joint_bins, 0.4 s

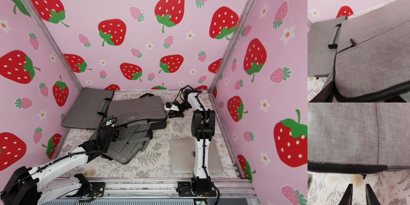R joints 1 134 115 -79 -44 -100, 428 -188 88, -9 69 -71, 99 12 -2, 22. L joints -37 67 34 -8 -37 -6, 310 197 135, 84 11 -53, -8 -95 -31, 71. Camera -92 -88 879, 63 1 -78, 0 -100 -2

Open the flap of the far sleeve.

123 131 138 116 129 121 60 131 127 130 128 131 133 192
